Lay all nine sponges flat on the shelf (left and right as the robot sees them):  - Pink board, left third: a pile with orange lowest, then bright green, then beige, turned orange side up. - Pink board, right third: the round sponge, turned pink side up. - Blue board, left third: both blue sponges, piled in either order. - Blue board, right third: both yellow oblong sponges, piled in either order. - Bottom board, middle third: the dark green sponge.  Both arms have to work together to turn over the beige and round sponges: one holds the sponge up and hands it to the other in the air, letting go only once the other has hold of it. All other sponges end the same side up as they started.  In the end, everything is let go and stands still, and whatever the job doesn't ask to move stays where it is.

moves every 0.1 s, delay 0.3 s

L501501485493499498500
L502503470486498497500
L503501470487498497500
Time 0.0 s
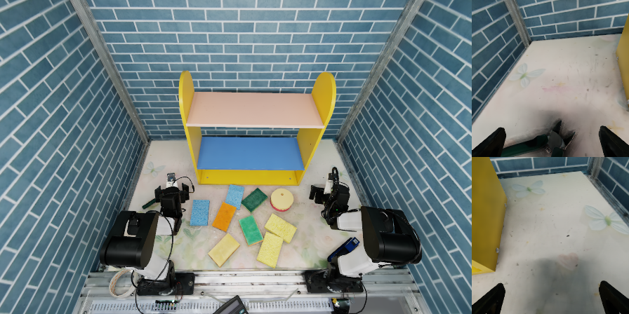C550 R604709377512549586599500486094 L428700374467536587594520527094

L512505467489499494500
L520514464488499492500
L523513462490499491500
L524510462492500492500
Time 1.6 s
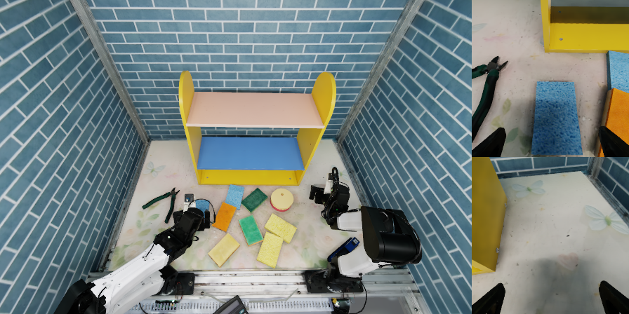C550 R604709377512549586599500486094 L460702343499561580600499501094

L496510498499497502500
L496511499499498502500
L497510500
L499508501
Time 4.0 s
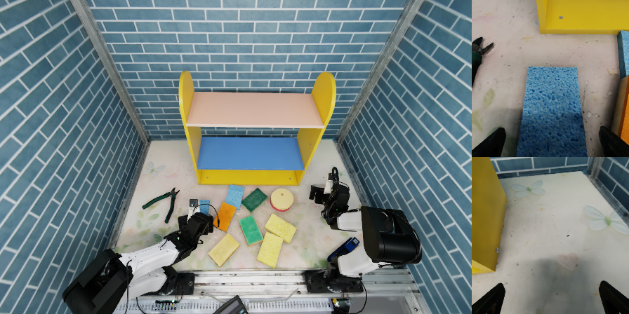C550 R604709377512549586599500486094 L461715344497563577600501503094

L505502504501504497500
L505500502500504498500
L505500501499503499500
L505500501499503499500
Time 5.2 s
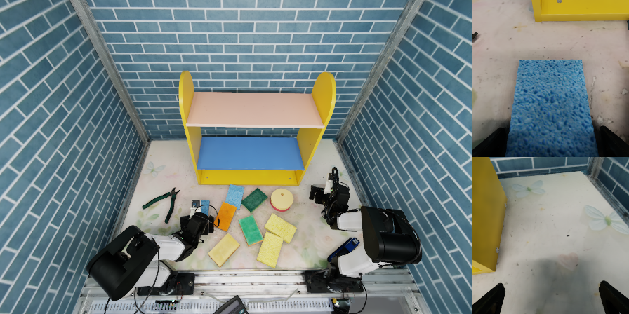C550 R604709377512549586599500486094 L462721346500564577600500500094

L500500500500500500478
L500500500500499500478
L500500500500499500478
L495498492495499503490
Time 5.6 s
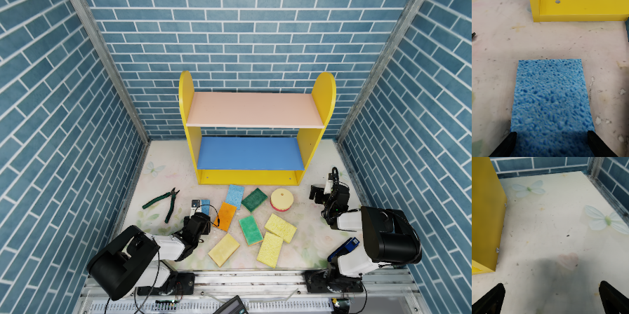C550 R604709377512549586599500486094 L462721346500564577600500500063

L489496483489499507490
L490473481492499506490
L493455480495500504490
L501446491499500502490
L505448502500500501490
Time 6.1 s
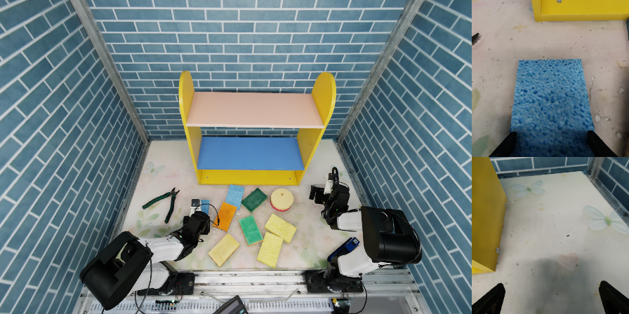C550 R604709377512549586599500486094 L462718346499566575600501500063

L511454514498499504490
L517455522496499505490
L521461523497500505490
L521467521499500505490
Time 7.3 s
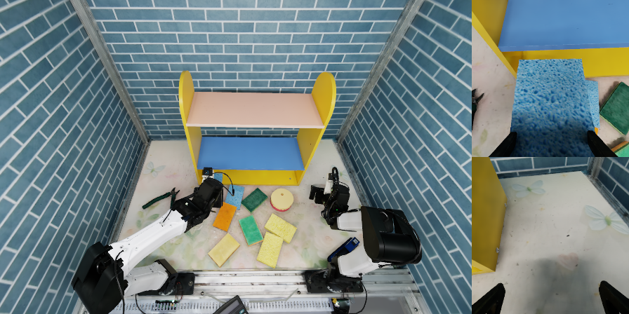C550 R604709377512549586599500486094 L478683358505565576600498495063

L496495501502498502490
L497495501
L498496500
L499498500
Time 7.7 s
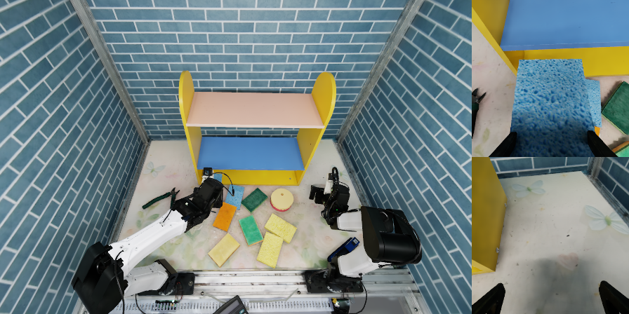C550 R604709377512549586599500486094 L477683358503565576600500496063

hold
hold
L501487516501496502490
L501475533501493504490
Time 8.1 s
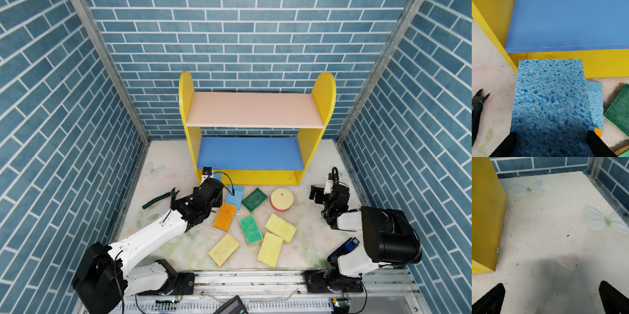C550 R604709377512549586599500486094 L477682358502564576600501497063

L506474545502495505490
L507485546502499506490
L507498540500503508490
L507502531499504507490
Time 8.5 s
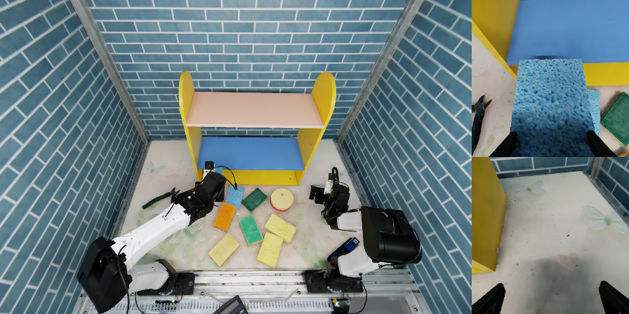C550 R604709377512549586599500486094 L479675364499563578600502499063

L513499534501506502490
L517498538502508497490
L521499543503509494490
L513503546502507493490
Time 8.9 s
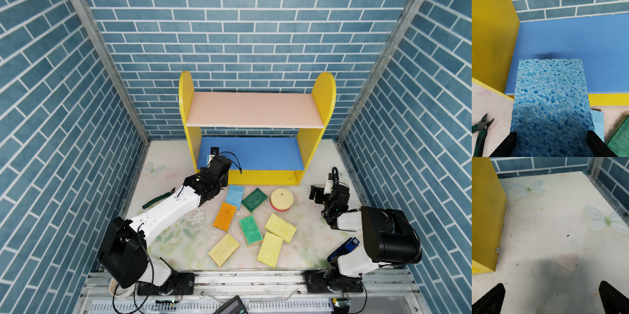C550 R604709377512549586599500486094 L481673376495562578600508500063

L504504546502505492490
L500503538501504493490
L498508535502503493490
L499514533502502494490
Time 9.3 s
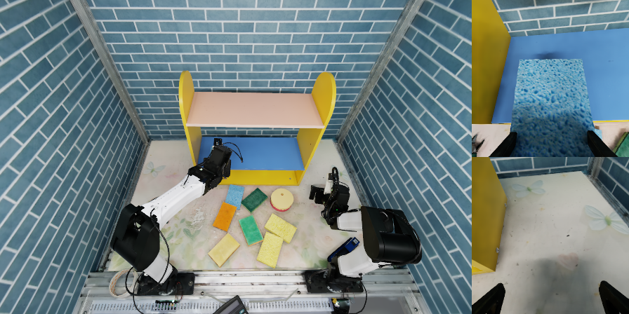C550 R604709377512549586599500486094 L483673388498561579600506498063

L501522529501503495490
L502526525500503497490
L505522518500504498490
L506519514500504498490
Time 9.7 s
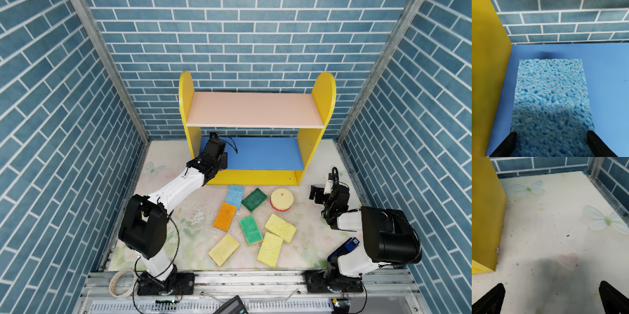C550 R604709377512549586599500486094 L479676398499561579600501500063

L506512511501504498490
L504509509501503498490
L504506507501503498490
L504506506501503498490
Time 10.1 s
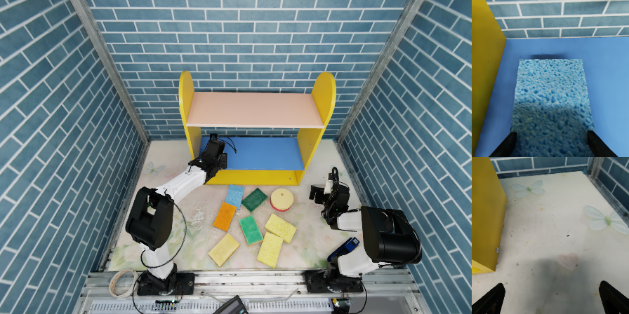C550 R604709377512549586599500486094 L479682401499562578600501500063

L503507506500503498532
L503507506500503498532
L503508504500503499524
L503506502
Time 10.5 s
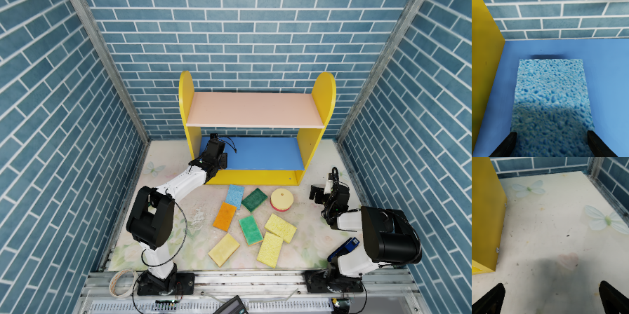C550 R604709377512549586599500486094 L479682402500562579600501500066

L501498490497502500500
L498493479494501502500
L503487467491504503500
L509479457490508502500
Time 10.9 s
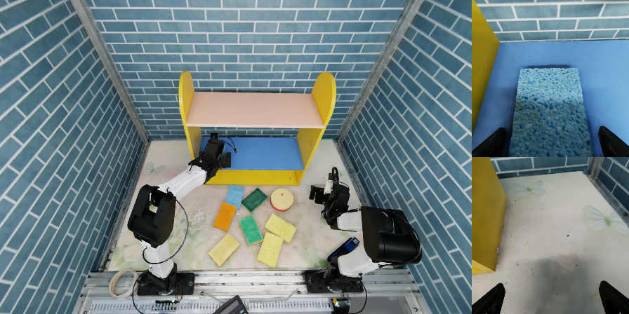C550 R604709377512549586599500486094 L480683404502561579600499497093

L514472454491510501500
L523475454492513501500
L527483456492514501500
L527490459492514502500
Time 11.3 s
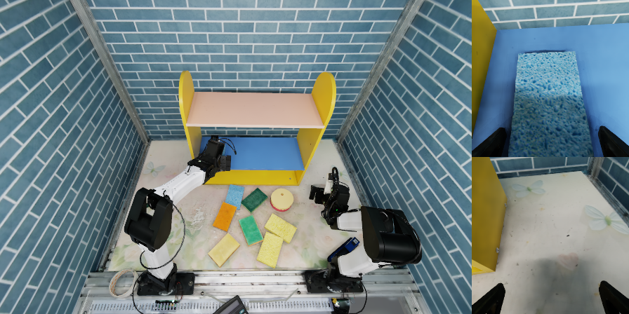C550 R604709377512549586599500486094 L481682397504567574600501493093

L529496462492514502500
L531498464493514503500
L530498467494513502500
L532501470495512503500
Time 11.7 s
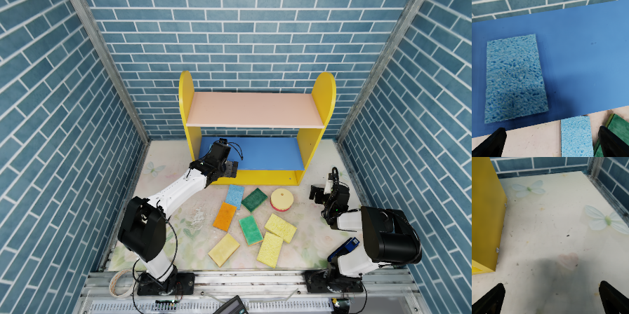C550 R604709377512549586599500486094 L490679386514572568598500479093

L532505474495512503500
L533509477494511504500
L534515478493511505500
L534520478492512506500
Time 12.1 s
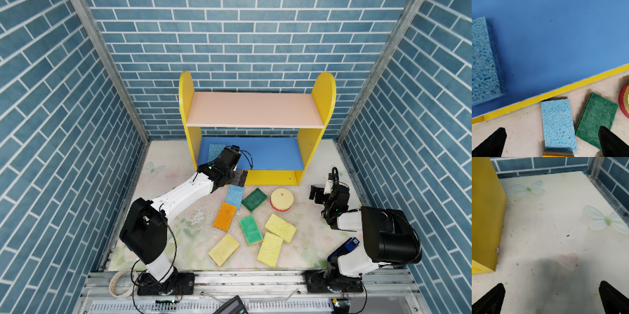C550 R604709377512549586599500486094 L501681377522576561594501465093

L533520478492512506500
L533518477492512505500
L534517477492512505500
L533517476492512506500
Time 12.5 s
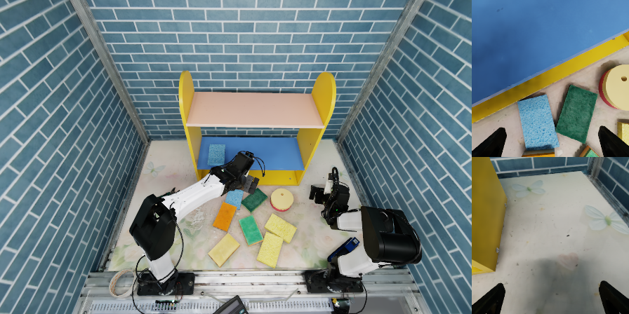C550 R604709377512549586599500486094 L513686372527580554589502454093

L534518475492513506500
L533519474492513507500
L531518474492513507500
L528517476492511506500
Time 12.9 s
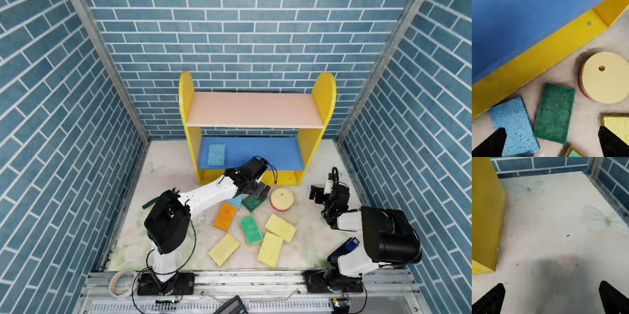C550 R604709377512549586599500486094 L526691367531583546582501442093

L524516479493510506500
L519515481493508506500
L515513483494507506500
L510510485495505505500
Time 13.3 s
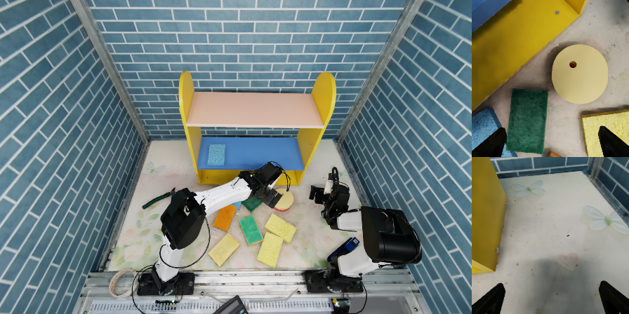C550 R604709377512549586599500486094 L538697362534587537573500432093

L506510487495504505500
L503509490496503505500
L502510492496502505500
L502510492497502505500
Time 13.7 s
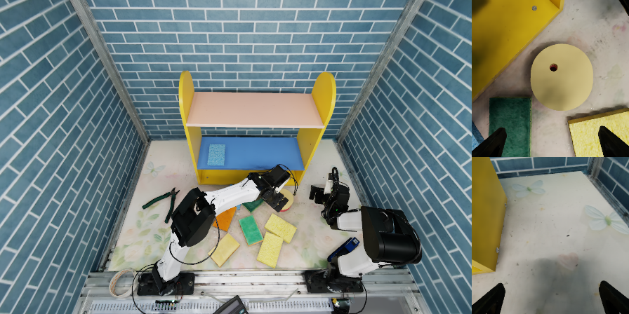C550 R604709377512549586599500486094 L544701359534588532569499427093

L502510491497502505500
L502510491497502504500
L501508492497502504500
L499505492497501504500
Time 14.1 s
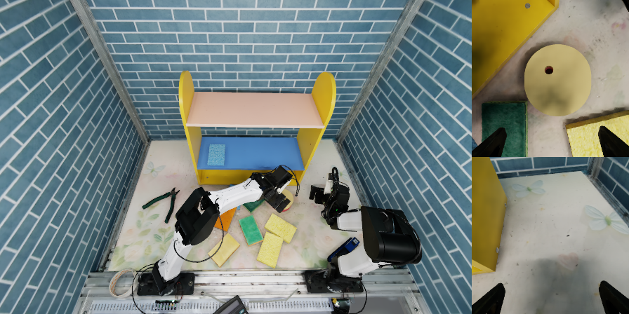C550 R604709377512549586599500486094 L546703359534589530568499426093

L499503493497501503500
L498502493498501503500
L497502492497501504500
L497502492498500504500
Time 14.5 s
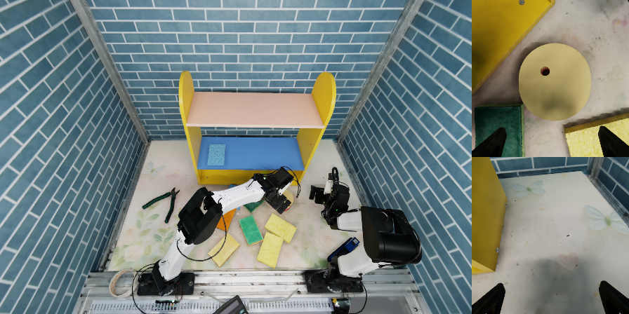C550 R604709377512549586599500486094 L547705359533590529567499426093

L497502493498500503500
L496503494498500503500
L496502497
L497501500
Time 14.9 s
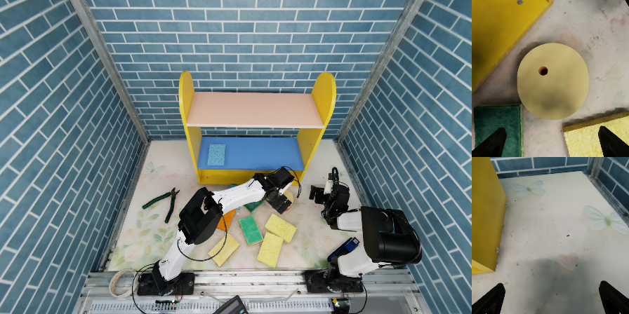C550 R604709377512549586599500486094 L548705358533590528566499425093

hold
L500500502
L500500502
hold
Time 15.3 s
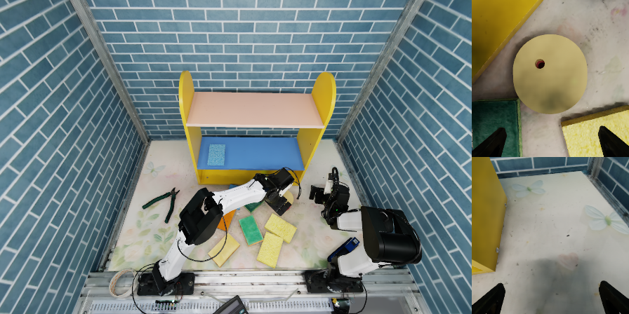C550 R604709377512549586599500486094 L547705357531592526566499425093

L500499502
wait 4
L506511506501499499500
L511522511502499498500
L514530514
L515531514501500499500
L516523514
L518514515502500497500
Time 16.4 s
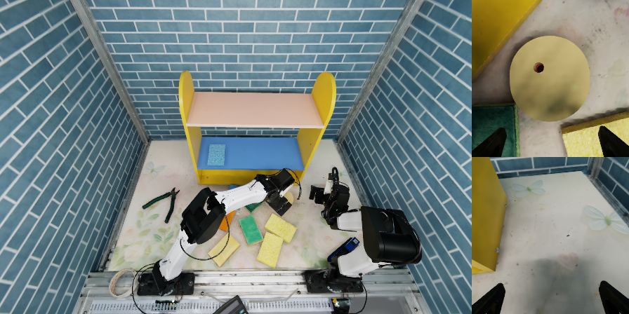C550 R604709377512549586599500486094 L548709358531592526566499425093

L515507514503500497500
L512505512502500498500
L507503508
L503501506
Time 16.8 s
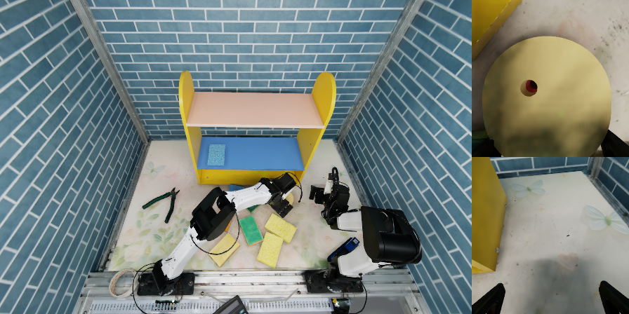C550 R604709377512549586599500486094 L553719361530592525566499425093

L499500503
L499500503
L499500503
L499500503
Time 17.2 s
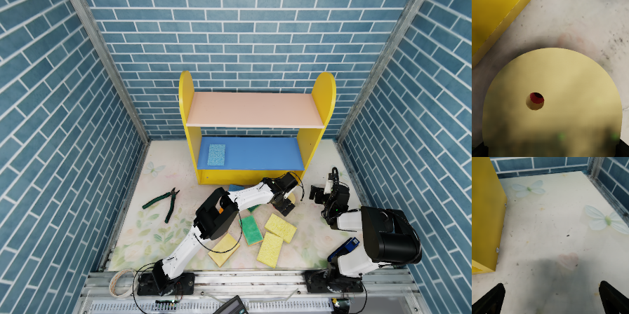C550 R604709377512549586599500486094 L555720362531592526566499425093

L499500503
L500500502
L500500502501500499460
L500500501501500499460
L500500500500500500460
L499501499500501501460
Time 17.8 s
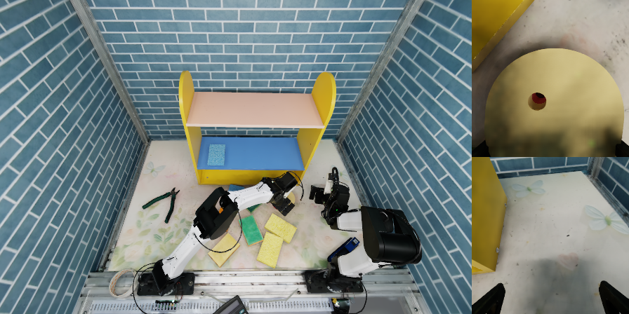C550 R604709377512549586599500486094 L554720363531591526566499425088

L498502498500501501460
L498502498
L494492495498500502490
L492481493497500503490
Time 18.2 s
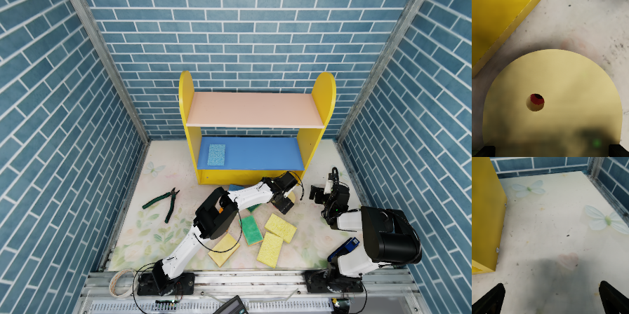C550 R604709377512549586599500486094 L555720364532591527566499425083

L491460492499500502490
L491440492501500499490
L494442494502500497490
L500448498503500496490
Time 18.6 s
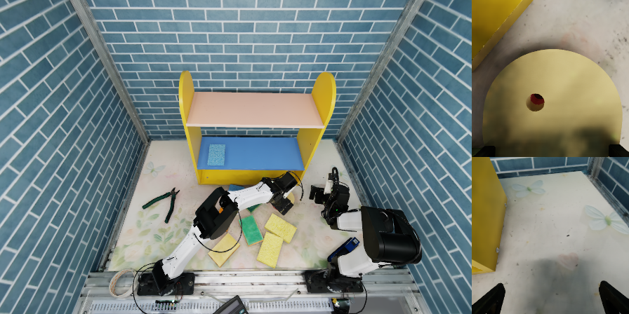C550 R604709377512549586599500486094 L554720363530592526566500425083

L502462500503500496490
L502476499
L500481497
L500480498
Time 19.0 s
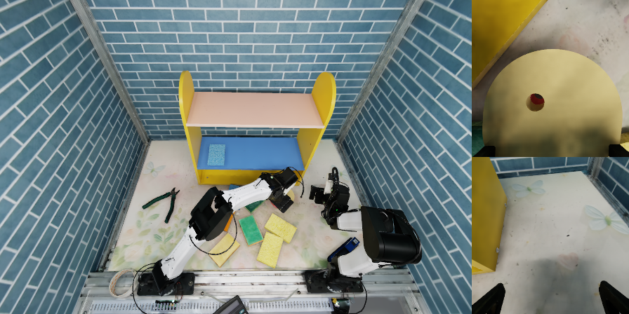C550 R604709377512549586599500486094 L552711362530592526566500425083

L501480499
L502482500501500497490
L503487501
L503494501
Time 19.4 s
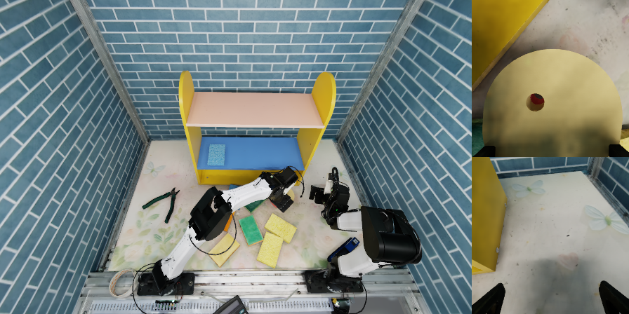C550 R604709377512549586599500486094 L551709361529592526566500425083

hold
L500503499
L500503499
L501503499
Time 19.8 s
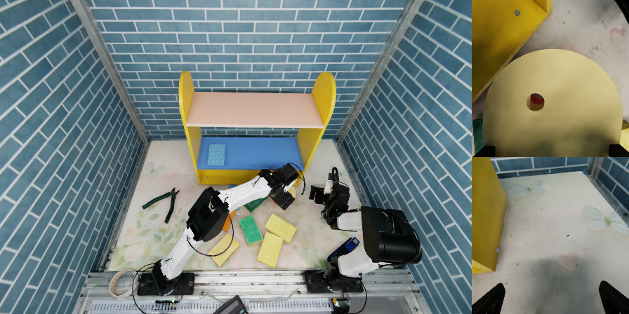C550 R604709377512549586599500486094 L552705362531591527566500425083

L501503499
L501503499
L501503499
L501503499
L501503500
L500503500
R495495488497499507500 L501492501505504496490
R490490477493498514500 L502481502511509492490
R483478475494497521500 L496474500516512489490
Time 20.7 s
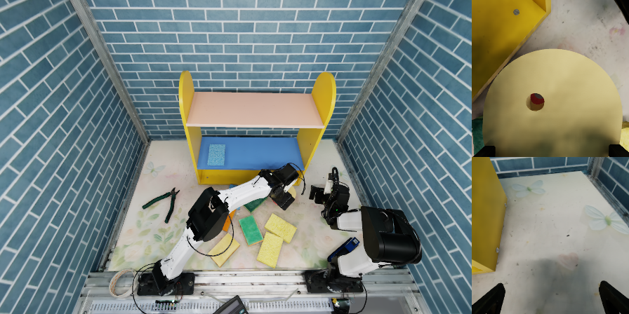C550 R604709377512549586599500486094 L552705361531591527566499425083

R479474477495496526500 L494463501520513485490
R472480478492495528500 L493457503523513483490
R468481480491493529500 L492456505525513482490
R464477481490492529500 L491459505526513483490
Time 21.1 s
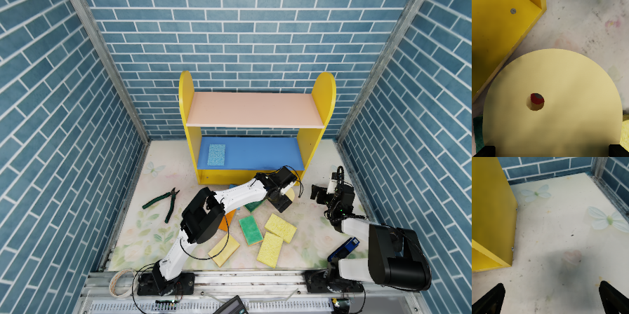C550 R601701373505550587599510489094 L549704359536589530561502421083

R462474482489491529500 L490461503527513484490
R461473481488491529500 L490461502528512485490
R460473480487490528500 L489459502529511485490
R459473478485490527500 L488457502529510485490
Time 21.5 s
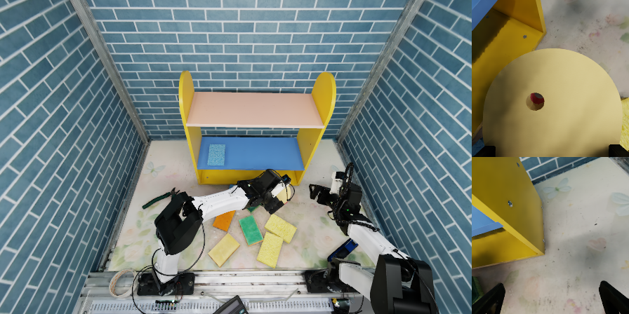C550 R593693368487553584594534494094 L543694357551576540552510415083

R457472478484488526500 L487456502530510485490
R457471477483488525500 L487456501530509485490
R458471476482488525500 L486456499531508486490
R458471475480488524500 L486456498531507487490
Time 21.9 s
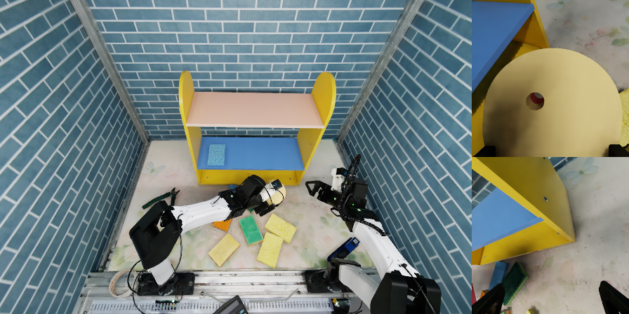C550 R583684363467555577583556496094 L536687355562561549545524414083

R459471475479488523500 L485455497532506487490
R459473475477488521500 L484454497532505487490
R460473474476488520500 L482454496532505488490
R460473473474488519500 L482454495533504488490
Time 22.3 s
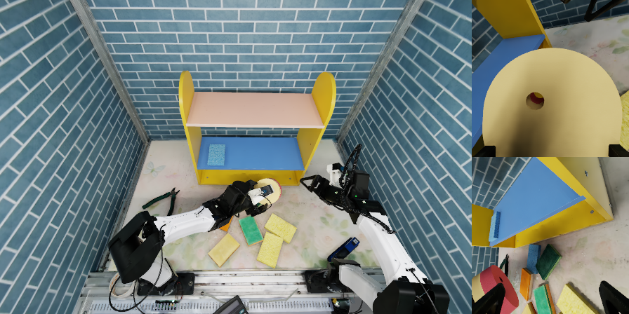C550 R572673359447555564570572496094 L530679354571542557541541419083

R462472472474488518500 L481454494533503488490
R462472472473489516500 L482460494531502490490
R463472471472489515500 L482465494529500491490
R463472471471489513500 L488472495522500492490
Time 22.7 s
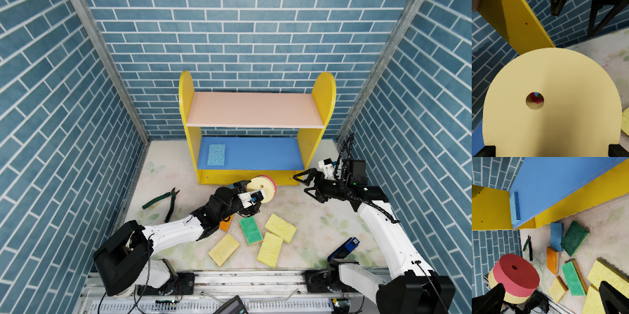C550 R560664354431556547557581488094 L523670352576520562542557429083

R465472471470489512500 L493477496516500493490
R465472471468490511500 L496480497511501494490
R467473472469491509500 L497485498508500496490
R477480476475493507500 L497491498506500497490
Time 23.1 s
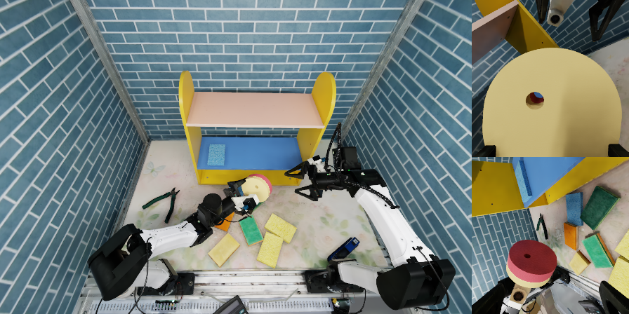C550 R549655349421555526550583476094 L519665351577504564544568442083

R479485479477494505500 L497493498505500497490
R480488481478495504500 L497494498504500497490
R478487483480494504500 L498495499502500498490
R484489486483496503500 L499497500
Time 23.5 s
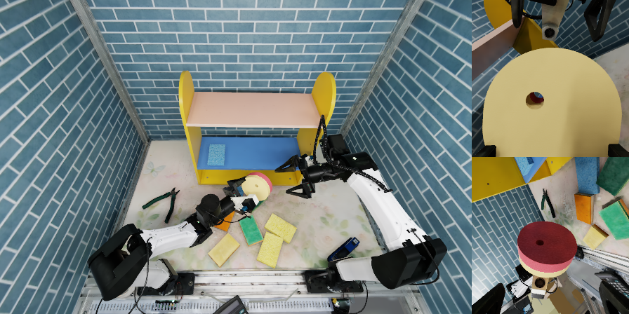C550 R540647345416553508547580462094 L519662351577499563546570446083

R487493489487497503500
R489497490489498503500
R489499491491498502500
R489500494492498502500
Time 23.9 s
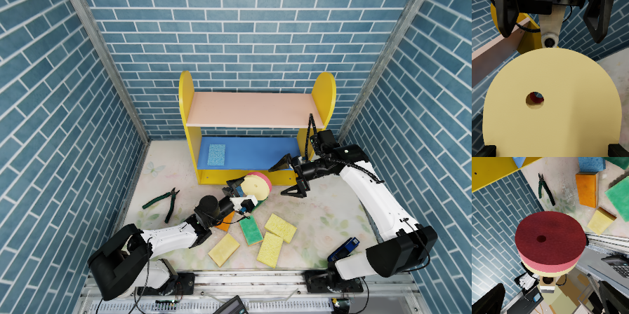C550 R534645343415553497548575454094 L518660350577495563547571448083

R489501496493498503500
R489501497494498503500
R489501497494498503500
R492501496495498502500
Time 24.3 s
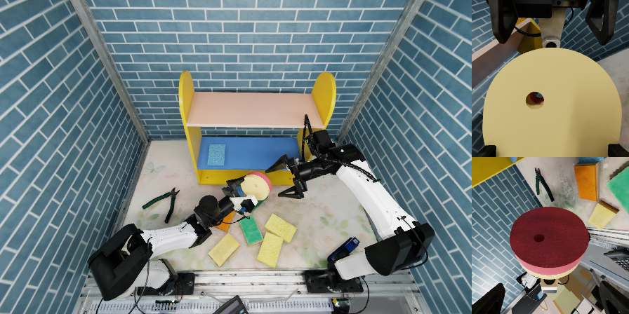C550 R532646342415552493548572450094 L518660351577495563547571448083

R494501496495498502500
R496501495495498502500
R497500494495498502500
R497500494495498502500
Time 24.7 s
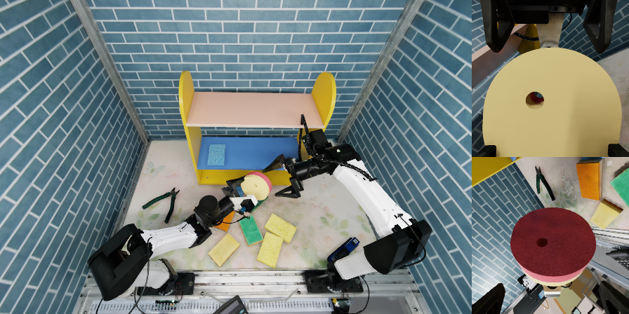C550 R530646343415552493548572449094 L518660351577495563547571448083

R497500494495498502500
R498500494495498501500
R499500495496499501500
R500500496
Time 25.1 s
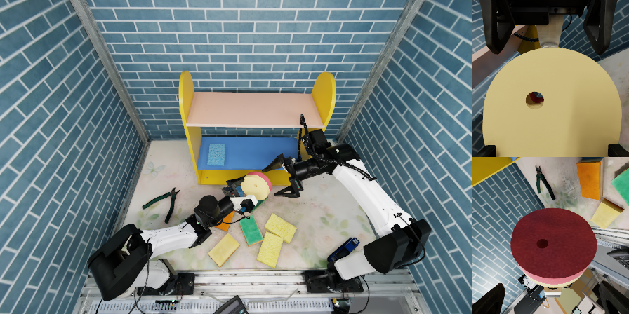C550 R529646343414551492547572449094 L518660350577495563547571448083

R500499497
R500500498
hold
hold
